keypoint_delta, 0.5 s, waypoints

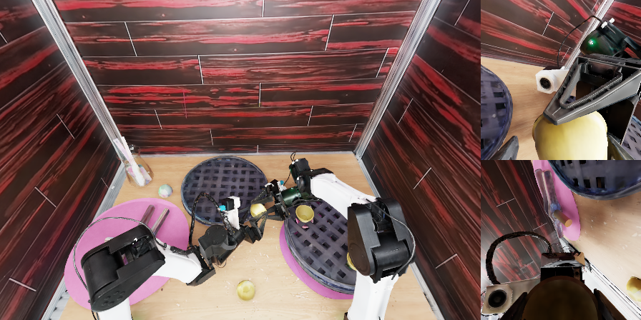R 41 635 403, -92 36 -14, 38 86 -33, 58. L 33 640 393, 65 1 76, 66 -50 -56, 76. Camera 796, -2 71 70, 100 3 0

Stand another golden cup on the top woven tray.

R543478506506530515514522537 L464483474510568492485548492
